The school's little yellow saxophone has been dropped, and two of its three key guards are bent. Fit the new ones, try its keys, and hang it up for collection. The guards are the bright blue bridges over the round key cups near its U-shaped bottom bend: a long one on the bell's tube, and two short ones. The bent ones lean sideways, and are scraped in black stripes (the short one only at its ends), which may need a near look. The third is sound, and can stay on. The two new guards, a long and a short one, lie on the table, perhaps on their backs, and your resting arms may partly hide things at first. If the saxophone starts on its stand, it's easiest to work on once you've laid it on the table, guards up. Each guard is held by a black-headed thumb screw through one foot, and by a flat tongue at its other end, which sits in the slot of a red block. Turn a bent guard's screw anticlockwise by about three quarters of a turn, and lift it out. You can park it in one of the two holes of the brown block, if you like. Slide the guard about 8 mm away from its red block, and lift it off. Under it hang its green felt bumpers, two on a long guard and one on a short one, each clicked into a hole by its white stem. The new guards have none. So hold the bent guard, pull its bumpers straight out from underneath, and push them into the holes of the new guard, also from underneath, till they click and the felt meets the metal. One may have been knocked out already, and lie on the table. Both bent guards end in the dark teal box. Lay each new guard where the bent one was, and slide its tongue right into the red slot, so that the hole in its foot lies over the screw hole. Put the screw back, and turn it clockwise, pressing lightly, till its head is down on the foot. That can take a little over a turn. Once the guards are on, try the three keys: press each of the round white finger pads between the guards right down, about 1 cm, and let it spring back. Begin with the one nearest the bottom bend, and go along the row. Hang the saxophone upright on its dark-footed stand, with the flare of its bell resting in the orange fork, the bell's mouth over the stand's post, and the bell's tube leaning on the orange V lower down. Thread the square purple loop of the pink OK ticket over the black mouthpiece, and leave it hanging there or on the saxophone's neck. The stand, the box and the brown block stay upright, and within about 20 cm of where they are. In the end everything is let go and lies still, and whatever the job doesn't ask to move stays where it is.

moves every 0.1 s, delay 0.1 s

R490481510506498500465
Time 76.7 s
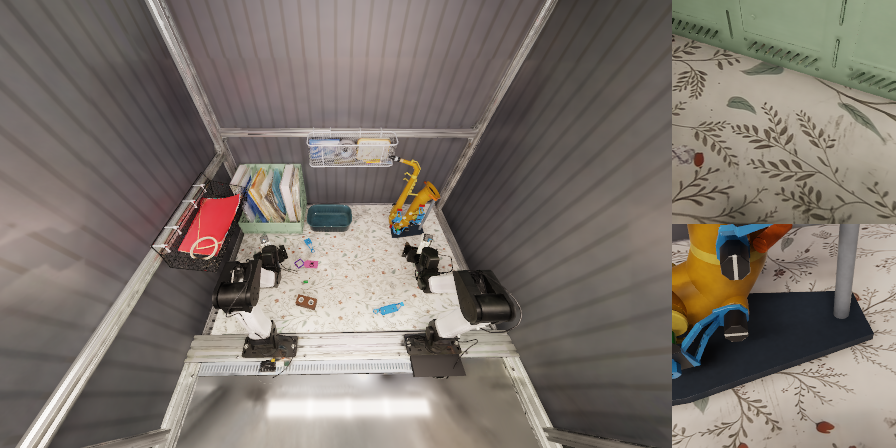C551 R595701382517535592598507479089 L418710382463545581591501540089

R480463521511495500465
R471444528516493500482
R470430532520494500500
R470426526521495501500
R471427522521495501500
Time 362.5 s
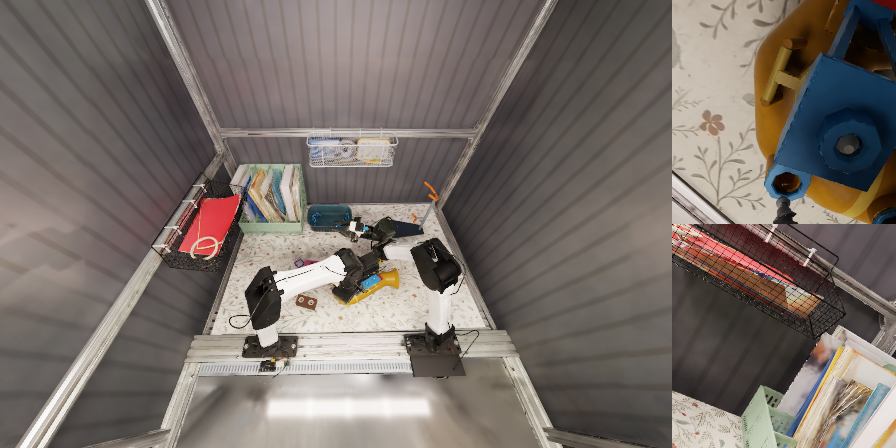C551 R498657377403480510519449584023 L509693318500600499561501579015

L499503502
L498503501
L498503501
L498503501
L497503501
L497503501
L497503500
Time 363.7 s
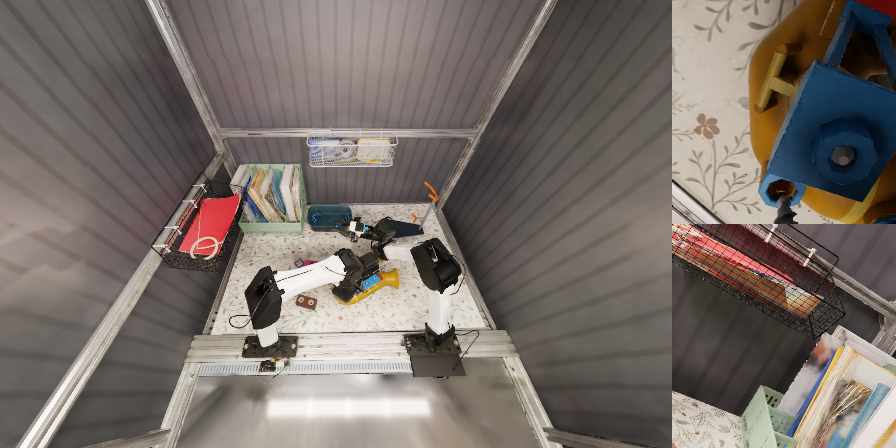C551 R498657377403480510519449584023 L509694319500600500560500580015

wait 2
L500501500
L500504500
L500506500
L500507500
L501508500
L501508501
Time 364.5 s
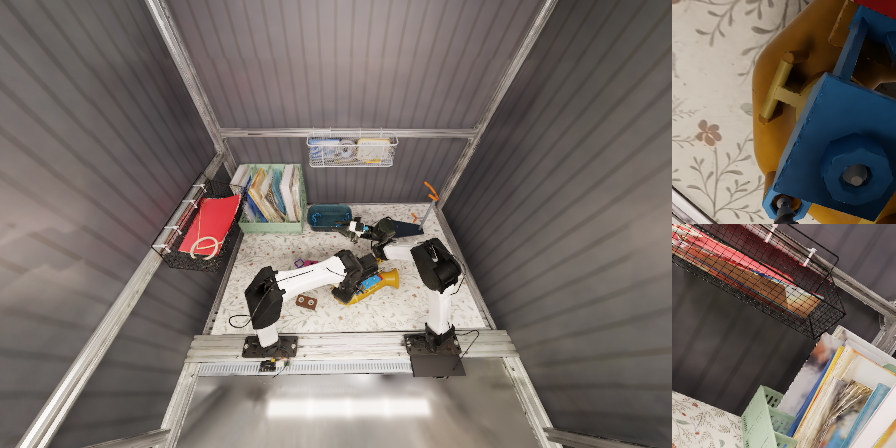C551 R498657377403480510519449584023 L509696319499600499560501580015

L502509501
L502506501
L502507501
L501508501
L501510501
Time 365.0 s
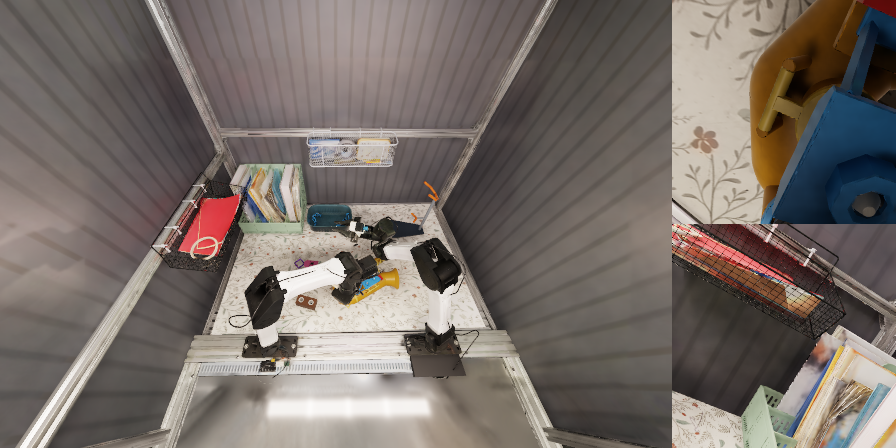C551 R498657377403480510519449584023 L509698319500600499560500580015

L501508501
L500506501
L500500500
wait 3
L500501500500523500490
L500501500500546500490
L500501500500565500490
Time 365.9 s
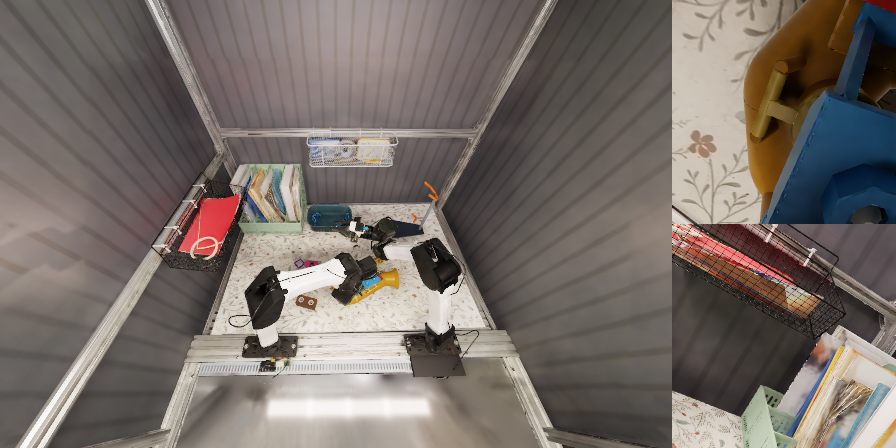C551 R498657377403480510519449584023 L509699319500600499567500574014

L500503500500574500490
L500505500501579500490
L500507501501582500490
L500507501501583500490
L500506501501584500490
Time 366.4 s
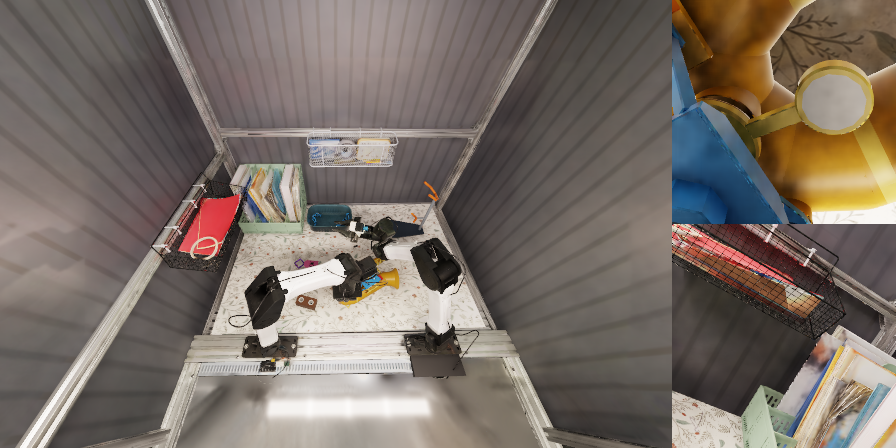C551 R498657377403480510519449584023 L509699319500600500600499497014

L500506501501584500490
L500506501501584500490
L500506502501584500490
L500506502501584500490
L500506502501585500490
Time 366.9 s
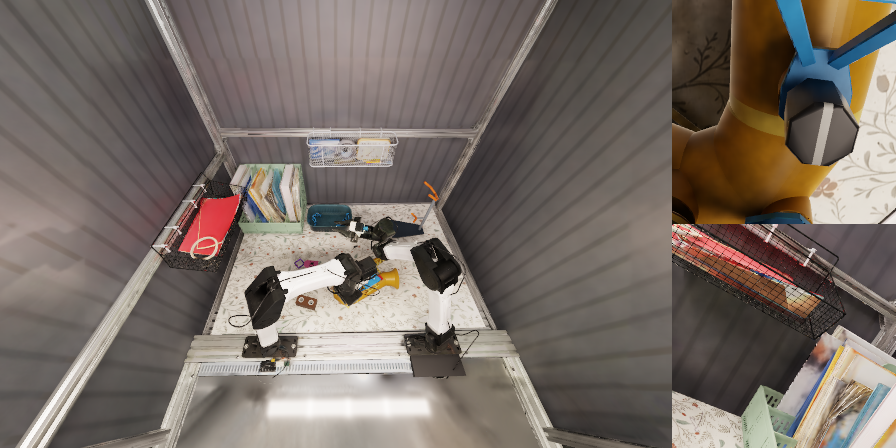C551 R498657377403480510519449584023 L509700319501600500552499415014

L500506502501585500490
L501507502501585500490
L501507502501585500490
L501507502501584500490
L501507502500584500490
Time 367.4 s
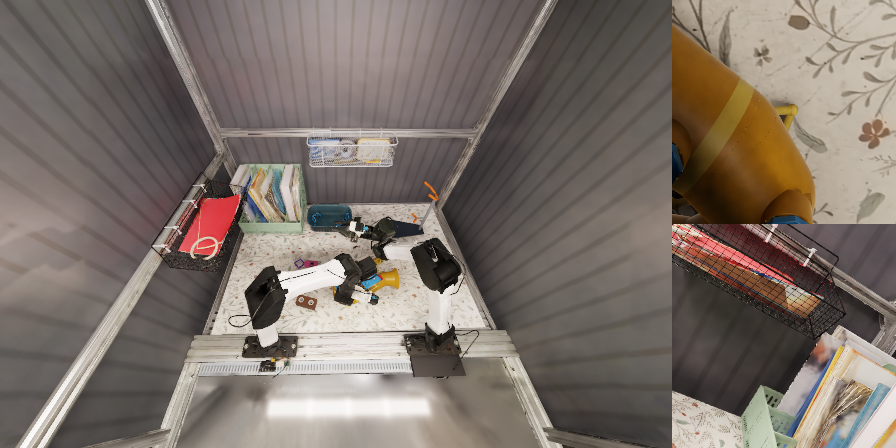C551 R498657377403480510519449584023 L509700319501600500456500410014

L501507502500584500490
L502508502500585500490
L502508502500562500490
L502507501500539500490
L502507501500520500490
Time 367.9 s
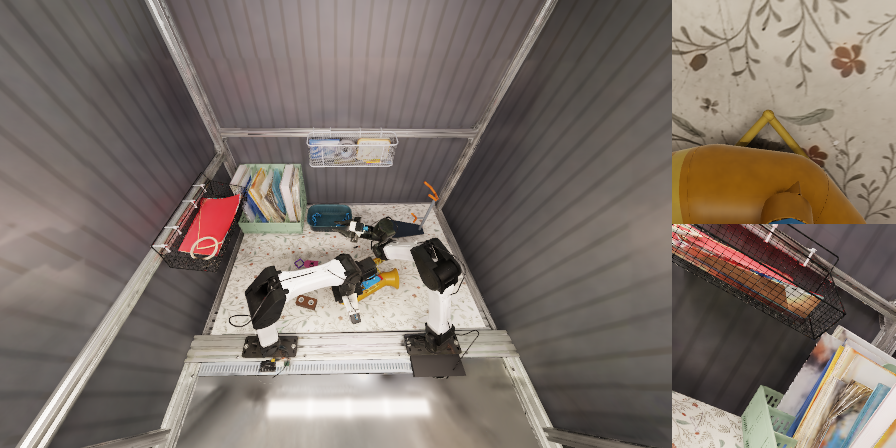C551 R498657377403480510519449584023 L510701319501600500402501478014

L502508501500511500490
L500500500500500500490
L500500500500500500490
hold
hold
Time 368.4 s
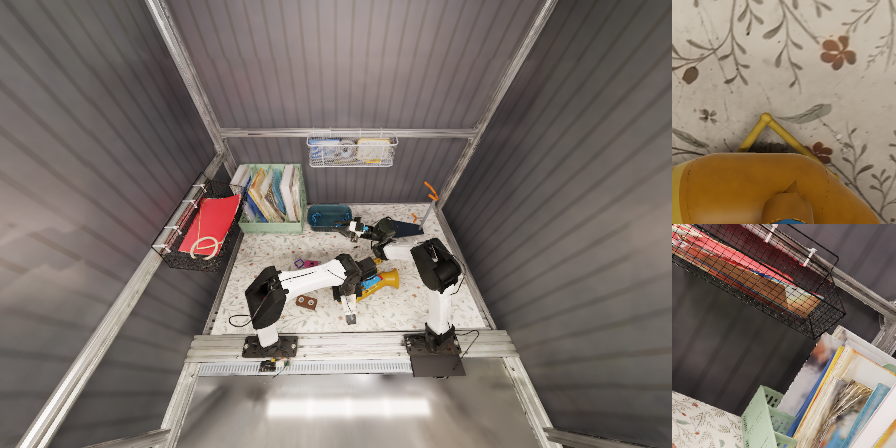C551 R498657377403480510519449584023 L510701319501600499401501488014

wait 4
L500500500500500500514
L500499500500500500512
L500499500500491500510
L501499498499482500500
L501499498498462499500
L501499498498446499500
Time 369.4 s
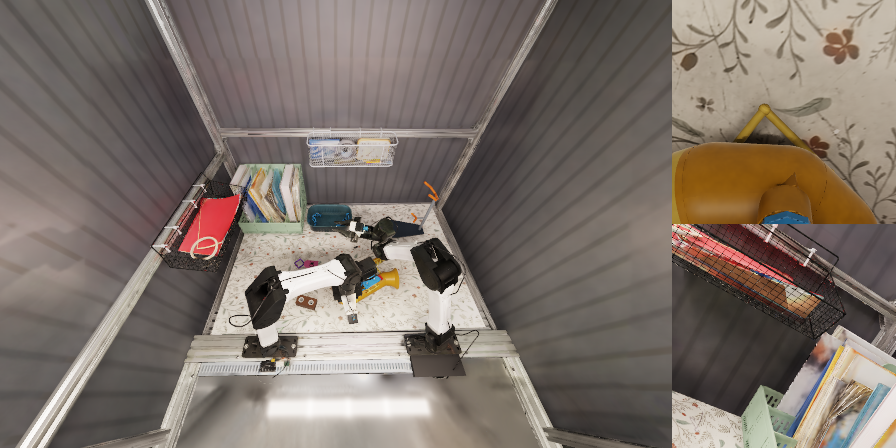C551 R498657377403480510519449584023 L509701320500600501402500479025

L501499498498435499500
L501499498498428499500
L501499498498425499500
L501499498498424499500
L501499498498423499500
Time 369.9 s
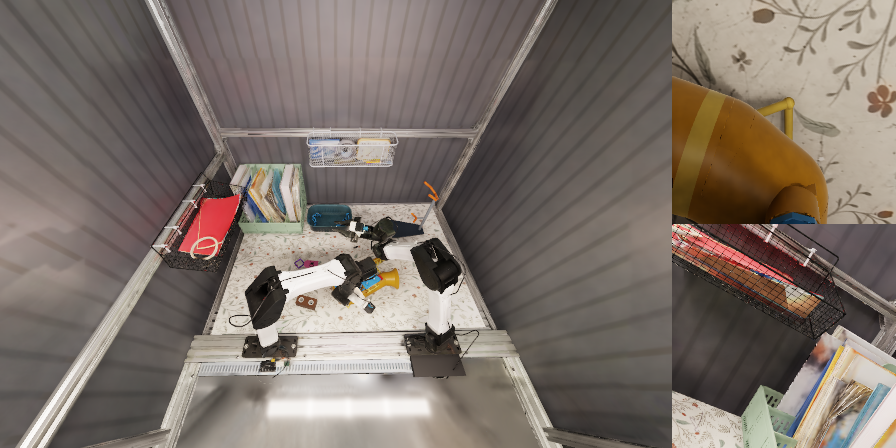C551 R498657377403480510519449584023 L509701320500600501444501417025

L500499498498422499500
L499499498498422499500
L497499498498422500500
L495499498497422501500
L497498499498422500500
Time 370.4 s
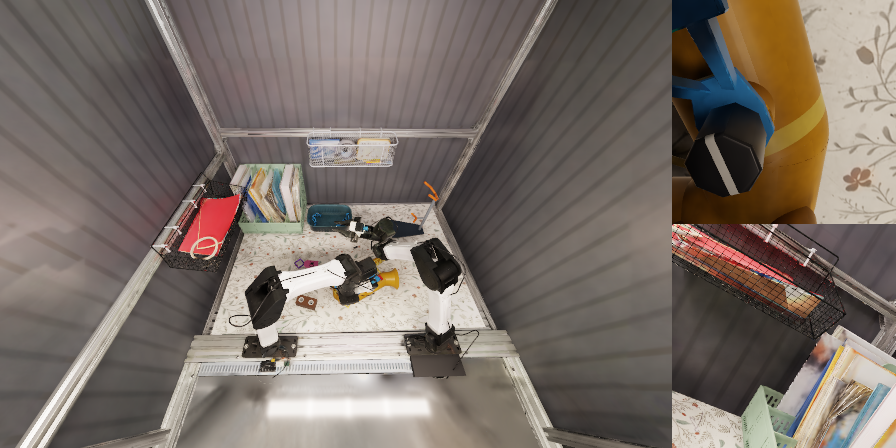C551 R498657377403480510519449584023 L509701320501600501530500405025

L499497499499443500500
L499497500499463500500
L499497500500481500500
L500497500500490499500
L500497500500494499500
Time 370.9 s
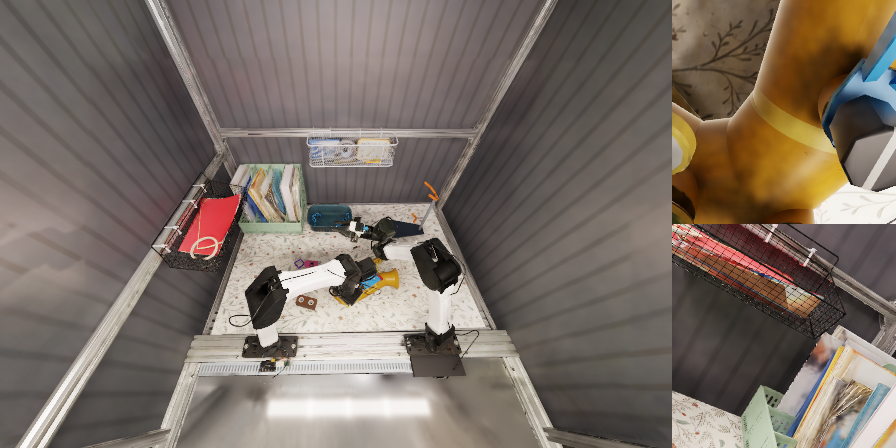C551 R498657377403480510519449584023 L509701319500600500576500435025

L500497500500496499500
L500497500
L500497500
L500497500
L500497500
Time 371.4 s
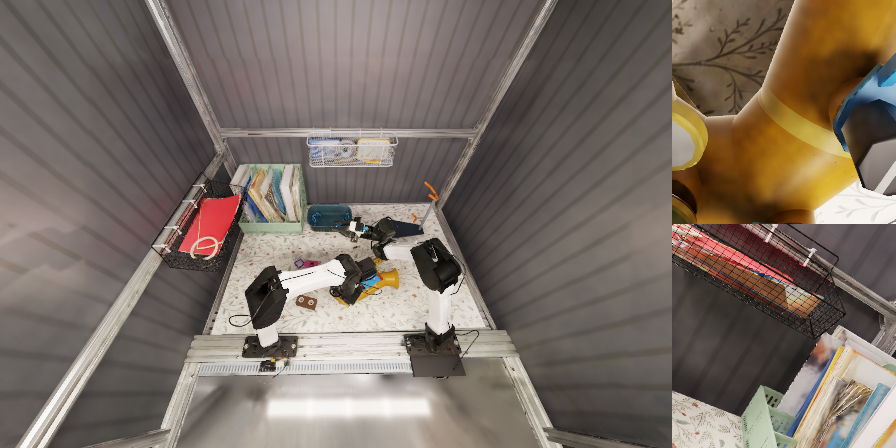C551 R498657377403480510519449584023 L508701319500600500579500439025

L500498500
L500498500
L501498500
L501498500
L501498500
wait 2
L500499500500501500474
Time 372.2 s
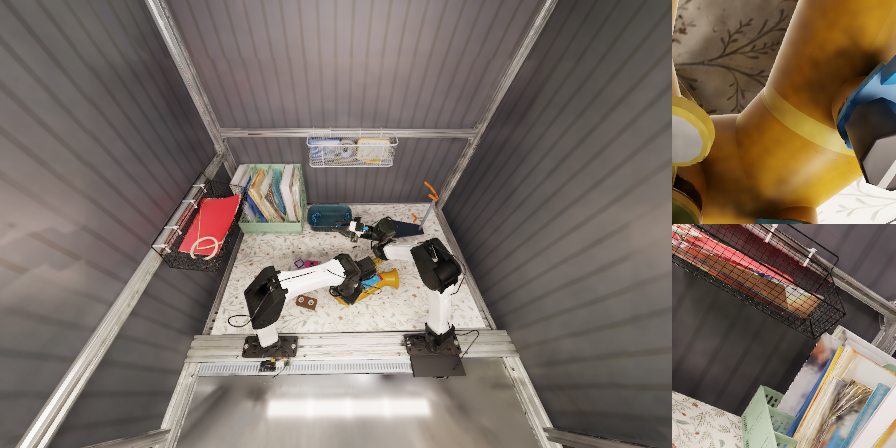C551 R498657377403480510519449584023 L508701319500600500579500439025

L500501500500501500474
L500501500500501500486
L500501500500501500486
L500501500500500500486
L500506500
L500508500
L500509500500521500490
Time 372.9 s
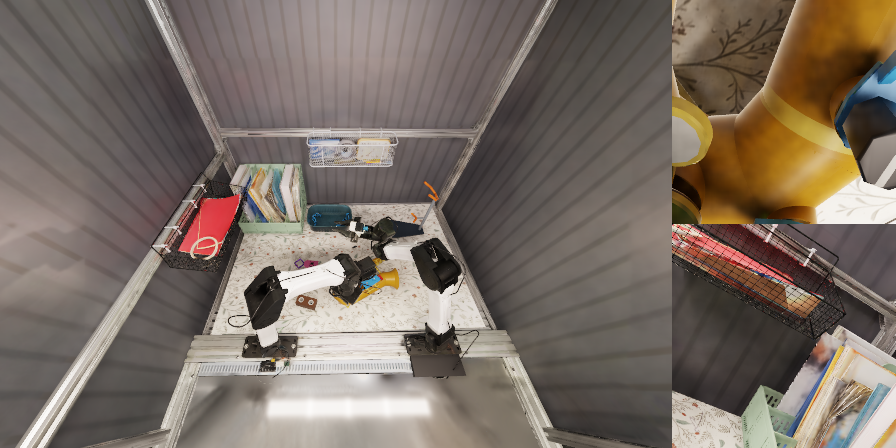C551 R498657377403480510519449584022 L508701319501600500579499438014

L500510500500542501490
L500511500500559501490
L500511500501568501490
L500512500501572501490
L500512500501574501490
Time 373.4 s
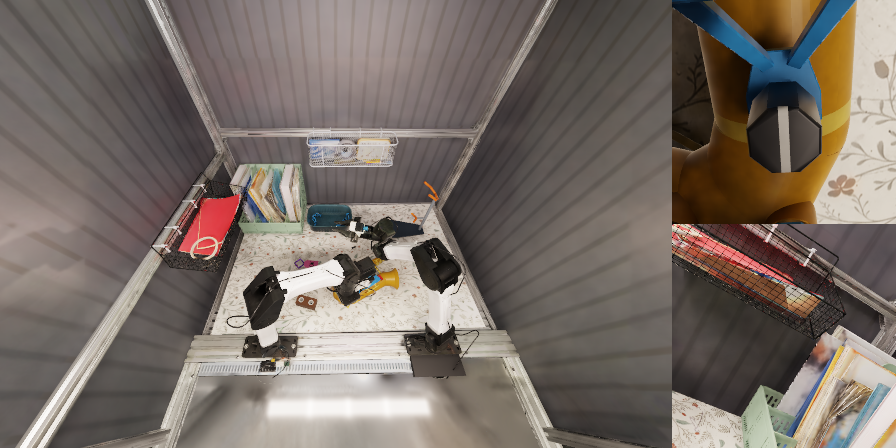C551 R498657377403480510519449584022 L509701320502600500537500407014

L500512500501575502490
L500513500501576502490
L500513500501576502490
L500513500501577502490
L500514500501573502490
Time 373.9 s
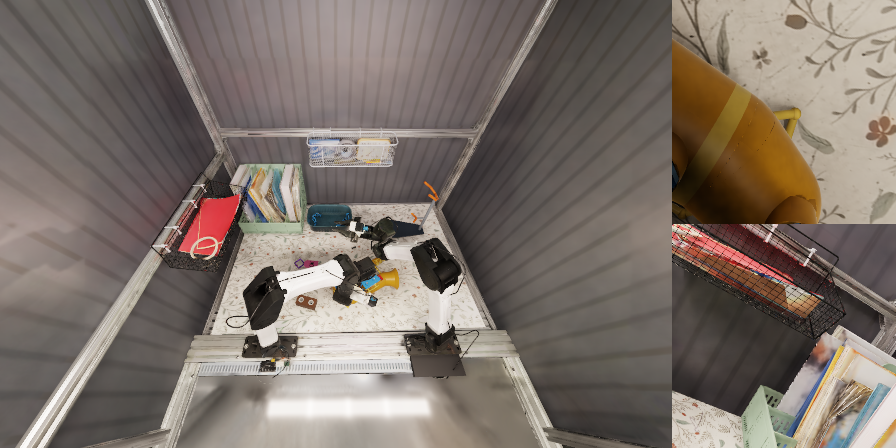C551 R498657377403480510519449584022 L509701320503600500451502413014

L500513500501569502490
L500513500501549502490
L500513500500531503490
L500513500500516503490
L500513500500509503490
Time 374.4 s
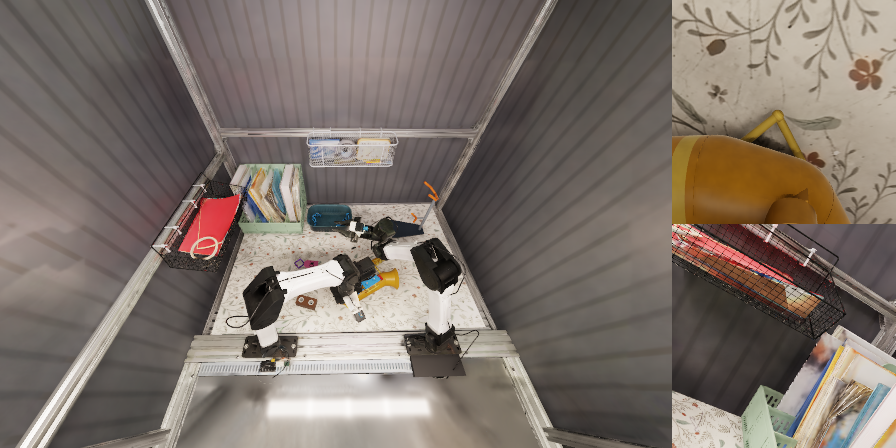C551 R498657377403480510519449584022 L509701319503600500409503458014

L500500500500500500490
L500500500500500500490
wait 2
L500501500500500500514
L500501500500500500514
L500501500500500500512
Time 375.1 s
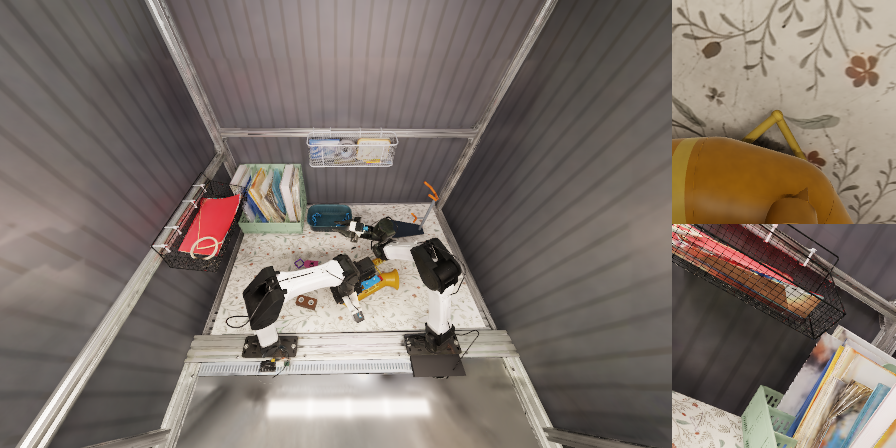C551 R498657377403480510519449584022 L509701319503600500408503460020

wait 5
L500493499
L501485499
L500470499
L501456500
L500463500
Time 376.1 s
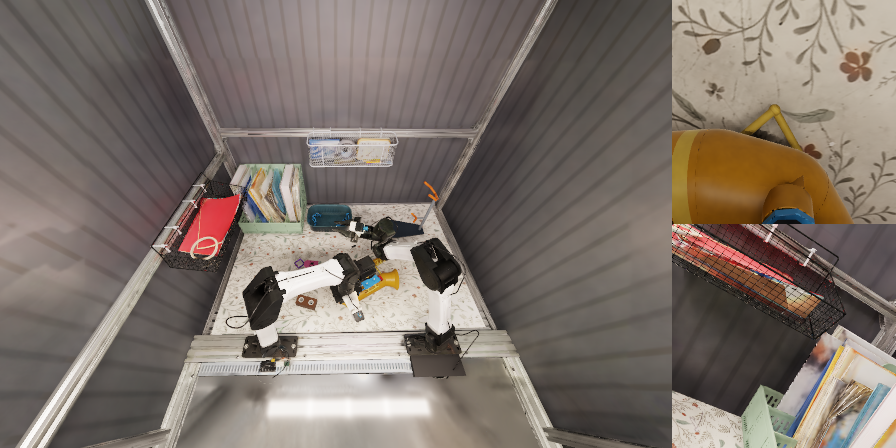C551 R498657377403480510519449584022 L510698319503600500408503460026

L497477498
L494493496498500503500
L496498496498500503500
L499497498
L500497499
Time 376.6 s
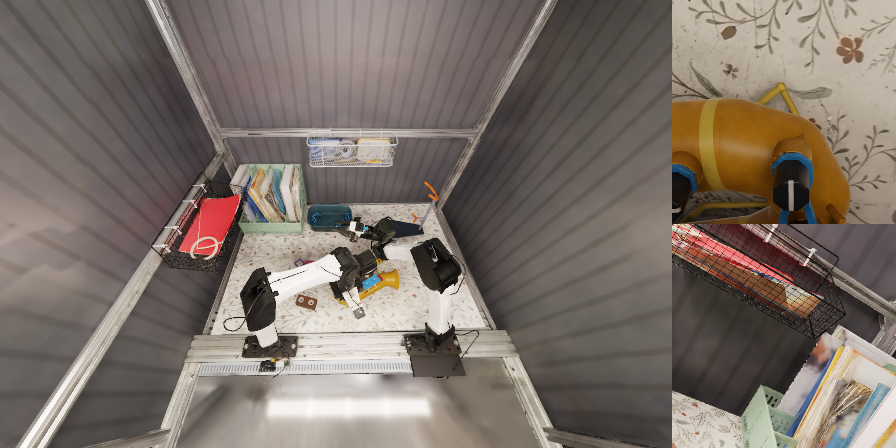C551 R498657377403480510519449584022 L509691319503600500408503460026

L501498500
hold
hold
hold
L501502500
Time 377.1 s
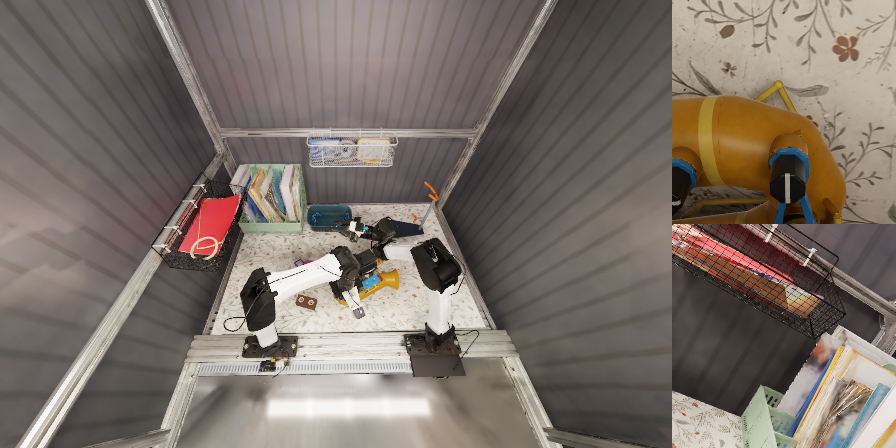C551 R498657377403480510519449584022 L509689319503600500408503460026

L501502500
L501502500
hold
hold
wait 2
R508497511503501499500 L501515500500500500473
